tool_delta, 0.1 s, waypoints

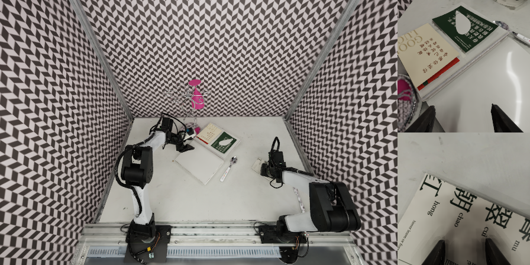R 377 866 417, 12 86 49, 97 0 -23, 41. L -55 780 547, 78 60 18, 18 6 -98, 64. Camera 881, -1 78 63, 100 1 0

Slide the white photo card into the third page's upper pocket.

R478485502492493515501 L500500500501499499501
